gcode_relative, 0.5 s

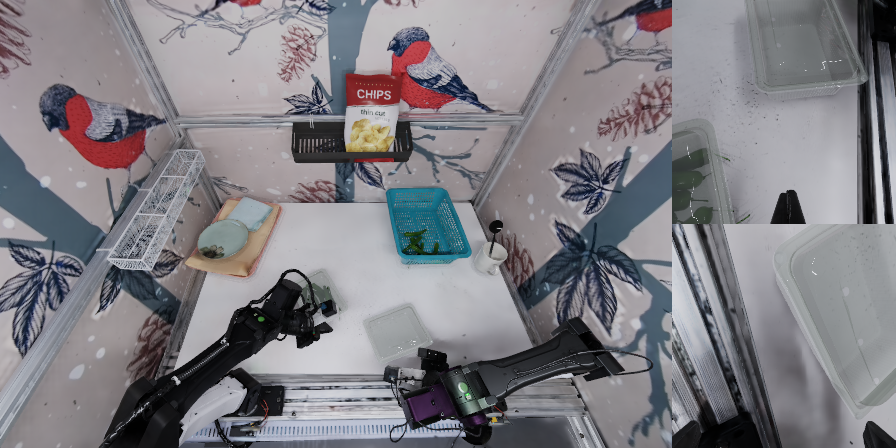R 42 -159 97, 43 9 -90, 89 -22 40, 89. L 156 80 114, 7 -76 -65, -99 -15 8, 0. Camera -107 60 898, 64 -1 -77, -2 -100 0

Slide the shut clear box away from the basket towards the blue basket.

T1 G91 G1 X5.8 Y10.8 Z-4.9 A5.3 B5.6 C-16.6 S89.7
T2 G91 G1 X0.4 Y13.1 Z1.9 A0.4 B0.1 C2.7 S0.0
